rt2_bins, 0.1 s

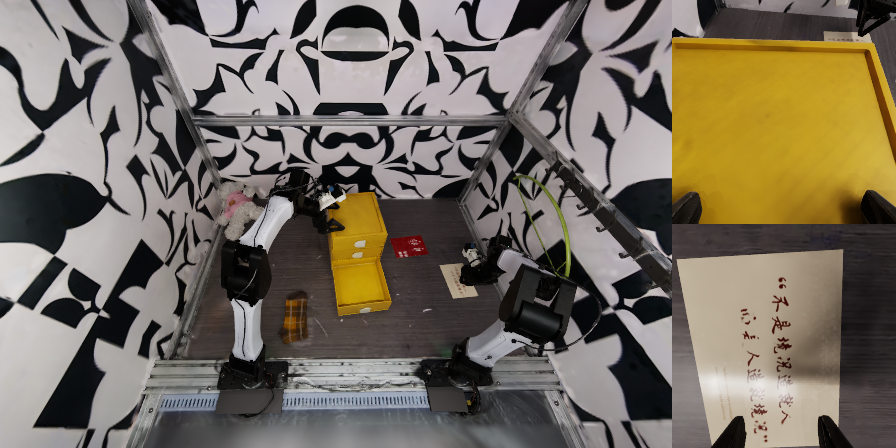R 291 -432 45, 21 1 -98, 4 -100 -1, 39. L 438 49 235, 13 -83 -55, -99 -15 0, 89. Camera -127 76 894, 63 -2 -78, -1 -100 2

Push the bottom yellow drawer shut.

0 128 128 128 128 128 128 140 128 128 128 128 128 128 0
